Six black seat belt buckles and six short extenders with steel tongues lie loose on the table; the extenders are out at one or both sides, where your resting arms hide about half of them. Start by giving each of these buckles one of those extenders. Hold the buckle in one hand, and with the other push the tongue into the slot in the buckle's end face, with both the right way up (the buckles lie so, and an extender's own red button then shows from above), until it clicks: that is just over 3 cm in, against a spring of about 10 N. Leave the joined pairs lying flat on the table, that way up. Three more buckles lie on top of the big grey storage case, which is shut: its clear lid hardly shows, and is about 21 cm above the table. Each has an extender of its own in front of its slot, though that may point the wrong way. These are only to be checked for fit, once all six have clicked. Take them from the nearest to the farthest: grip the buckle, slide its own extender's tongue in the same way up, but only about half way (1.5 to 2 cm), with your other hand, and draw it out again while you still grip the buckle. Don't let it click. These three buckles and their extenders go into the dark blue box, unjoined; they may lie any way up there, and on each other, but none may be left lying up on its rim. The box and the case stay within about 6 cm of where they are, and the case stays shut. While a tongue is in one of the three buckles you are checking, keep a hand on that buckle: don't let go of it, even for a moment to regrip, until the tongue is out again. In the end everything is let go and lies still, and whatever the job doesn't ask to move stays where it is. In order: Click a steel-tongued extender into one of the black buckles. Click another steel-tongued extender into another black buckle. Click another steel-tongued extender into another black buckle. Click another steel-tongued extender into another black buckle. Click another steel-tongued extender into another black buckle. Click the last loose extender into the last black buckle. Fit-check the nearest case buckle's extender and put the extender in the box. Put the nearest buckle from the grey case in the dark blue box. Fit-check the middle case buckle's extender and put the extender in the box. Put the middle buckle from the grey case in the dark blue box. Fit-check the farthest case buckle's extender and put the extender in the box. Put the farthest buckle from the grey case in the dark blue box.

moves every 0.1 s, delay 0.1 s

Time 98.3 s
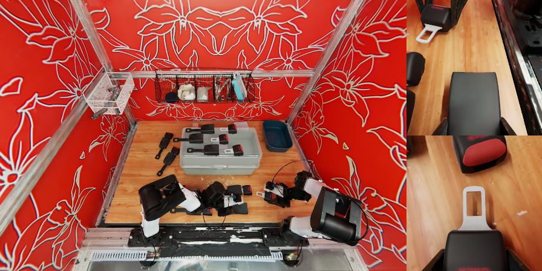C549 R586713331446582519528496596053 L542710314584554496497498400048

R486460498500493499490 L504438509505500490490
R472466490496488501490 L498446510504500492490
R459478483493483502490 L486466514502499495490
R454485480491482502490 L477480517501499496490
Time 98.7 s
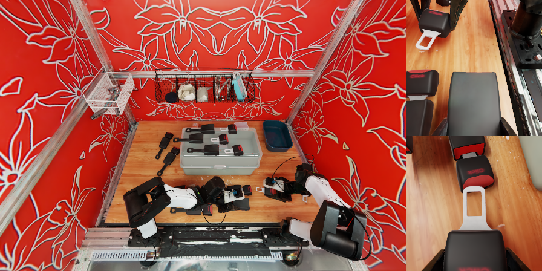C549 R579703331445582514515493599053 L540701317584554499499499400048

R456490485493486502490 L474488519501499496490
R461490492495491501490 L472494518501500496490
R473492499497498501490 L481490512502502494490
R482494504 L490483507503504492490
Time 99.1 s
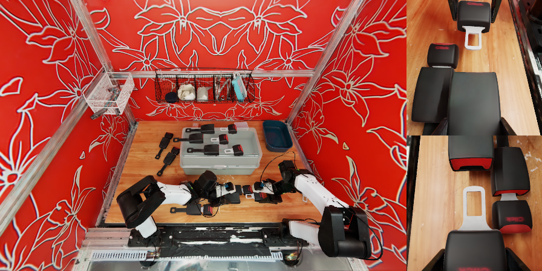C549 R565703324443582496496503600053 L530706325581559502506496400048

R491493508501504501490 L500477501504505491490
R495493507501503501490 L504475498504505490490
R498494506 L505475497504505491490
R498493505 L505475498504504491490
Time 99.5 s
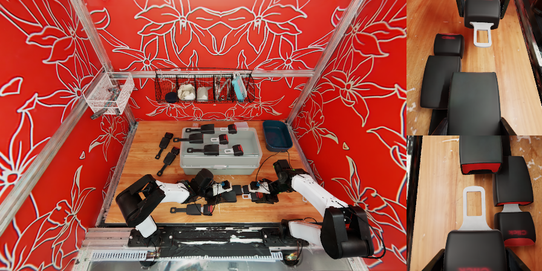C549 R563703325443582496499504600053 L528707325581558501505495400048

R498493505 L505475499504503491490
R498493505 L506475499504503491490
R498494505 L505477500504503491490
R499494504 L505483500504502493490
